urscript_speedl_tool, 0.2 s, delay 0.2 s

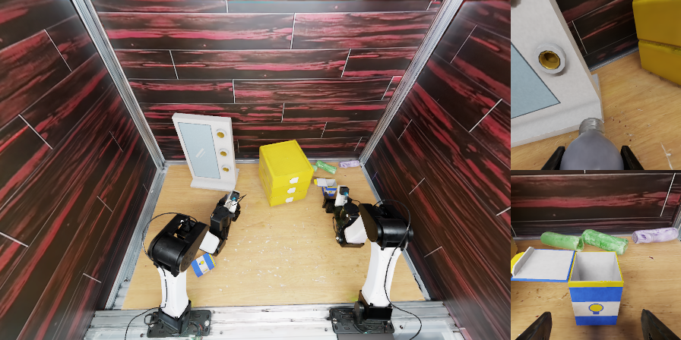R 376 815 562, 3 17 98, 100 1 -3, 68. L -105 784 517, 11 21 97, 92 36 -18, 42. Camera 882, 1 75 66, 100 -1 0

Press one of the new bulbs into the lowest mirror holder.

speedl(in_tool([0.000, 0.000, 0.000, 0.00, 0.00, 0.00]), a=5) # right
rq_move(55) # right
speedl(in_tool([0.006, -0.103, 0.066, 0.12, 0.17, -0.01]), a=5) # left
rq_move(154) # left
